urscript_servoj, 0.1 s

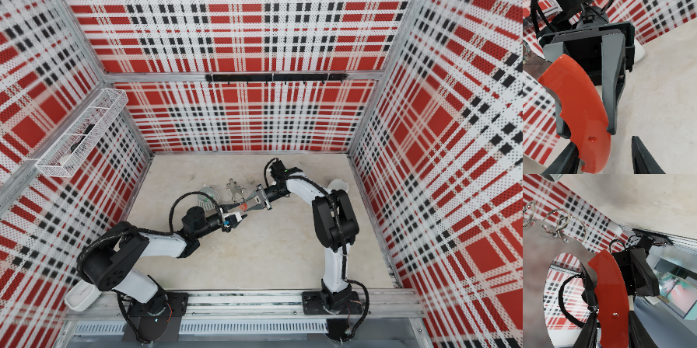R joints 23 112 84 -52 -75 68, 290 -3 180, -34 91 -25, -75 -42 -51, 29. L joints -36 91 25 59 23 42, 290 14 152, 51 -85 -11, -70 -35 -62, 47. Camera -127 -66 875, 64 0 -77, 0 -100 -1
servoj([0.3993, 1.9493, 1.4666, -0.9073, -1.3072, 1.1930]) # right
rq_move(176) # right
servoj([-0.6243, 1.5855, 0.4316, 1.0287, 0.3957, 0.7261]) # left
rq_move(125) # left

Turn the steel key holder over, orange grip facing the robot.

servoj([0.3993, 1.9493, 1.4666, -0.9057, -1.3085, 1.1965]) # right
rq_move(255) # right
servoj([-0.6082, 1.5954, 0.4304, 1.0738, 0.4021, 0.7334]) # left
rq_move(128) # left
